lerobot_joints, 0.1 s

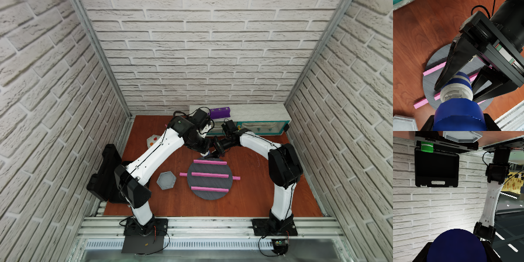R joints 26 114 84 -38 -79 106, 300 24 187, -36 92 -16, -92 -38 -11, 44. L joints -40 100 108 -75 4 -14, 289 38 247, 24 -32 -92, -48 -86 17, 44. Camera -117 65 879, 63 0 -78, 0 -100 0
{"right_j1.pos": 25.6, "right_j2.pos": 113.9, "right_j3.pos": 84.5, "right_j4.pos": -38.0, "right_j5.pos": -79.5, "right_j6.pos": 105.9, "right_grip.pos": 50, "left_j1.pos": -40.2, "left_j2.pos": 99.6, "left_j3.pos": 108.2, "left_j4.pos": -75.0, "left_j5.pos": 4.5, "left_j6.pos": -14.3, "left_grip.pos": 51}

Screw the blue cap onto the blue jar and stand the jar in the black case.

{"right_j1.pos": 25.6, "right_j2.pos": 113.9, "right_j3.pos": 84.5, "right_j4.pos": -38.0, "right_j5.pos": -79.5, "right_j6.pos": 105.9, "right_grip.pos": 45, "left_j1.pos": -39.8, "left_j2.pos": 98.6, "left_j3.pos": 104.6, "left_j4.pos": -73.0, "left_j5.pos": 5.2, "left_j6.pos": -13.7, "left_grip.pos": 37}
